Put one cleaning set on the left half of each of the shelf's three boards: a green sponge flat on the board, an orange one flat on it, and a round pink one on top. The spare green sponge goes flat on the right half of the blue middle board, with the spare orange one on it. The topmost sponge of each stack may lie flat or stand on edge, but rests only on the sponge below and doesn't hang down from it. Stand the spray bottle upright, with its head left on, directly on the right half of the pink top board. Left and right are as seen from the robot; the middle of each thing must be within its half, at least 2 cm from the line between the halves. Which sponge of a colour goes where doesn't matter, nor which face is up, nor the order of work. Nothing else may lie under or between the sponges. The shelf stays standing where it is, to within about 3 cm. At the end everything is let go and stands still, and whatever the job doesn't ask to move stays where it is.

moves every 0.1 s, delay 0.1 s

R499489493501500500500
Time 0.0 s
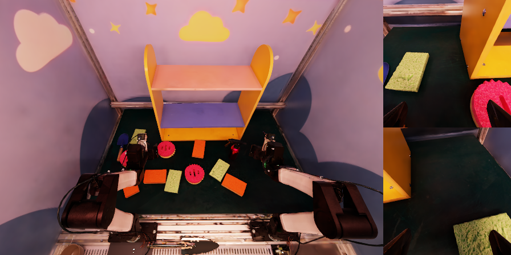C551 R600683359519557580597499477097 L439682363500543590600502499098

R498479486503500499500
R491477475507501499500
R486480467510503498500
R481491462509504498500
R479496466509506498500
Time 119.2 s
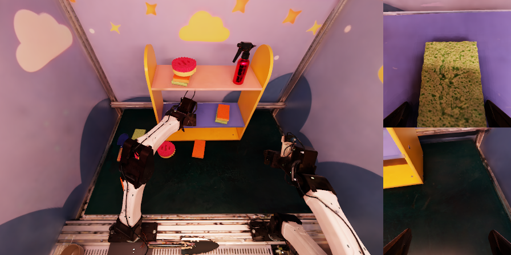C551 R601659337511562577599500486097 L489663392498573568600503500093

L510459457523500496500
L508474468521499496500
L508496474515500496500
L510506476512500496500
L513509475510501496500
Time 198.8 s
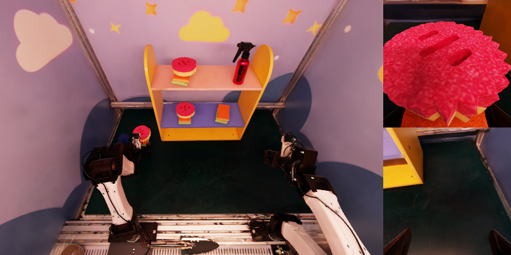C551 R601659337511562577599500486097 L424698378503538593600500496093

hold
hold
L501501499500500500460
L501501499500500500460
L500501499500500500460
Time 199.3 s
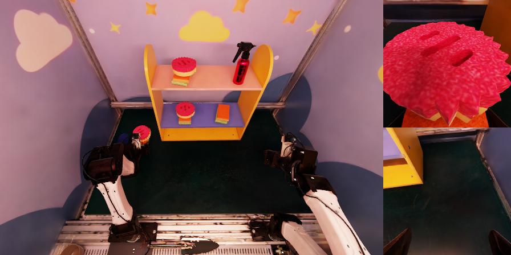C551 R601659337511562577599500486097 L424698378503537593600500497065

L500501499500500500460
L500501499500500500460
L500501499499500500460
L500495498
L501489496
L503482490499499500490
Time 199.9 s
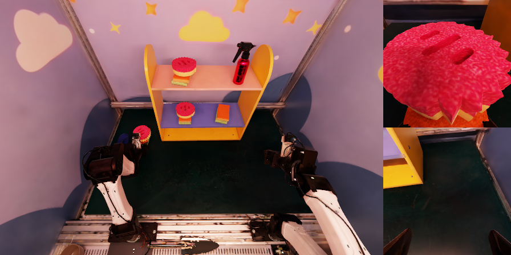C551 R601659337511562577599500486097 L424698378503537593600500497057

L505476484500498500490
L504479488
L502486494
L500495498
L500497498
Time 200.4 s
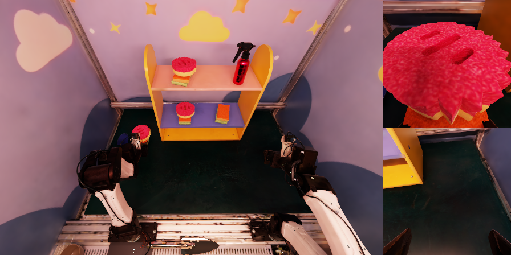C551 R601659337511562577599500486097 L426693375502537593600500498057

L500496498
L500496498
L500495499
L500495500
L500498500
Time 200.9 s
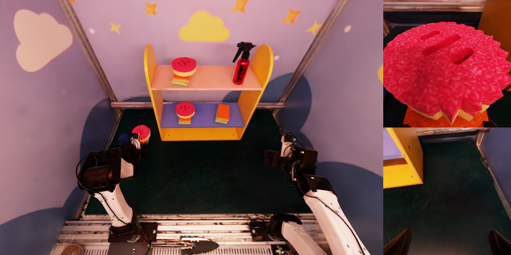C551 R601659337511562577599500486097 L426692374501538593600500498057

hold
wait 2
L504495491499498500490
L507490482499497500490
L511486473499496500490
L512485471500495500490
